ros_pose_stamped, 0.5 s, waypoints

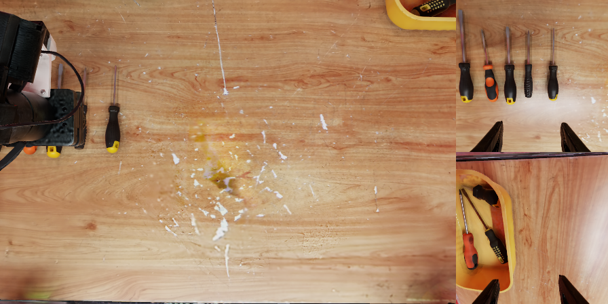R 447 -388 141, 16 -8 -98, -99 -1 -16, 60. L 308 241 137, 21 0 -98, 0 -100 0, 59. Camera 159 4 757, 17 0 -99, 1 -100 0
right_pose: {position: {x: 0.4473, y: -0.3876, z: 0.1409}, orientation: {x: -0.704, y: 0.704, z: -0.086, w: 0.031}}
right_gripper: {position: 0.0597}
left_pose: {position: {x: 0.3085, y: 0.2412, z: 0.1369}, orientation: {x: 0.994, y: 0.000, z: 0.105, w: 0.000}}
left_gripper: {position: 0.0590}

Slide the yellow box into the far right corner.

right_pose: {position: {x: 0.4433, y: -0.3875, z: 0.1372}, orientation: {x: -0.704, y: 0.705, z: -0.082, w: 0.026}}
right_gripper: {position: 0.0603}
left_pose: {position: {x: 0.3082, y: 0.2411, z: 0.1370}, orientation: {x: 0.995, y: 0.000, z: 0.104, w: 0.000}}
left_gripper: {position: 0.0597}
